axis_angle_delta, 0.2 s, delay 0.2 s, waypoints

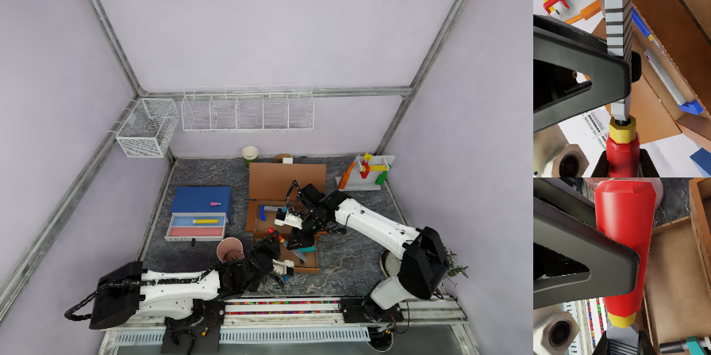R 178 -27 157, -28 60 -75, 86 -20 -48, 20. L 200 29 186, 87 -42 -26, 2 55 -83, 20. Camera -115 52 888, 63 0 -77, -1 -100 -1

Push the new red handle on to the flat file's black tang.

right position: 0.0 0.1 0.2; rotation: 0.78 -0.57 0.25 0.3; gripper: 0.0
left position: 0.1 0.1 0.2; rotation: 0.03 -0.60 0.80 0.7; gripper: 0.0
